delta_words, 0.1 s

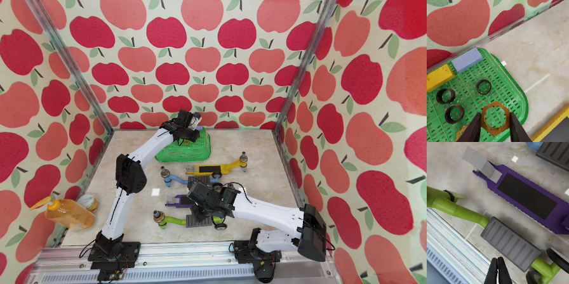R -51 743 262, -42 89 19, 76 23 61, 0. L -82 714 674, 35 73 58, 85 0 -52, 30. Camera 879, 2 75 66, 100 -2 0

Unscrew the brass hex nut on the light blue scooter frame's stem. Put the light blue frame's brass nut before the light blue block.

R right 0 L right 5 down 45 tipnear 2 tipleft 1 close 12
